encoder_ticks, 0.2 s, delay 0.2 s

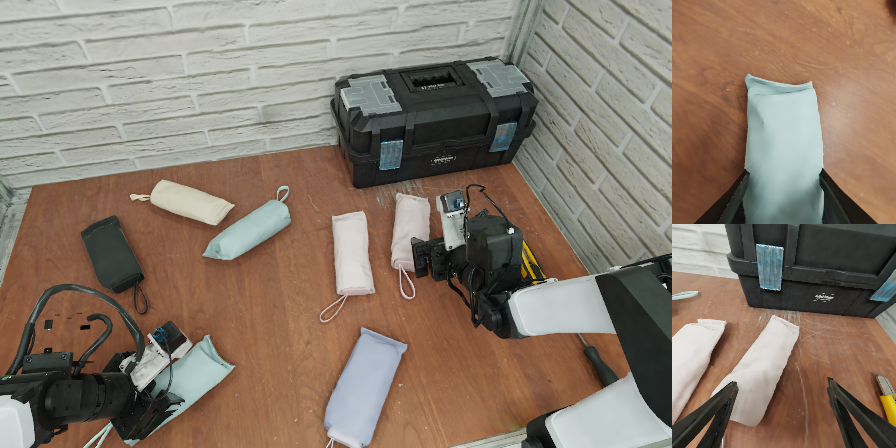R joints 4 86 23 36 4 -4, 381 -289 75, 88 0 -47, 4 -100 8, 94. L joints -7 72 28 -28 25 45, 219 206 31, 24 -45 -86, -84 -54 5, 56. Camera -41 -1 701, 61 -13 -78, -21 -98 0
2095,3032,2311,2456,2092,2008,94,1966,2865,2370,1734,2328,2564,56

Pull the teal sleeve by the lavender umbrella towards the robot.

2095,3032,2311,2456,2092,2008,94,1968,2885,2345,1844,2379,2573,16
